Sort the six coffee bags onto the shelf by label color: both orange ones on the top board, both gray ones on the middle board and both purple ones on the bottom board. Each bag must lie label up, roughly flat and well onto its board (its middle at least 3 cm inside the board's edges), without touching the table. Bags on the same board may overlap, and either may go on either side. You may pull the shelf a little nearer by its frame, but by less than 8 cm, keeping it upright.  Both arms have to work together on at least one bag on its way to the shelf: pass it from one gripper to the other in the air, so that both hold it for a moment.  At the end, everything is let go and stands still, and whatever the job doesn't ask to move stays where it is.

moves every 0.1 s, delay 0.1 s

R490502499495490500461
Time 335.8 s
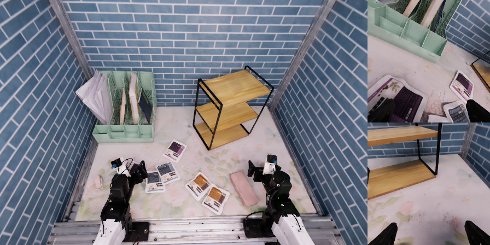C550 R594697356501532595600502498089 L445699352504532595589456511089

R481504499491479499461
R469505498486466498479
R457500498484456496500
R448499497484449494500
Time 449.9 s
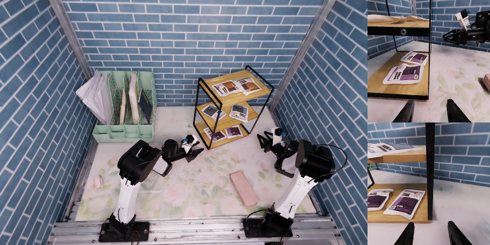C550 R610701400458510590591502542044 L526701379590511543543499410039

hold
hold
hold
hold
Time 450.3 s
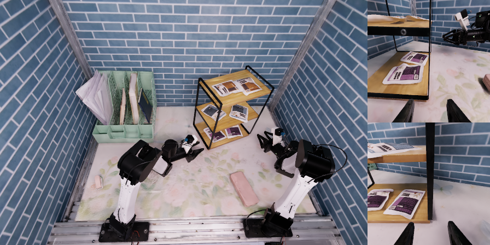C550 R610701400458510590591502542044 L526701379590511543543499410039

done
